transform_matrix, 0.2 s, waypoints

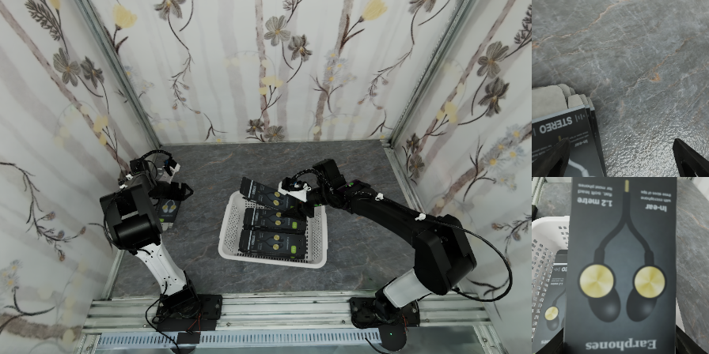R 282 -2 169, 12 78 -61, 99 -12 4, 70. L 405 412 65, 49 -36 -79, -27 -93 25, 94. Camera -155 44 883, 61 3 -79, 2 -100 -2
right matrix: 0.044 0.992 0.121 0.282 0.607 -0.122 0.785 -0.002 0.793 0.039 -0.608 0.169; gripper: 0.070
left matrix: 0.827 -0.273 0.492 0.405 -0.095 -0.930 -0.356 0.412 0.554 0.247 -0.795 0.065; gripper: 0.094

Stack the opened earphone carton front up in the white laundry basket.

right matrix: 0.082 0.995 0.064 0.278 0.789 -0.104 0.606 -0.014 0.609 0.001 -0.793 0.138; gripper: 0.060
left matrix: 0.958 -0.138 0.253 0.388 -0.095 -0.980 -0.177 0.452 0.272 0.145 -0.951 0.051; gripper: 0.095
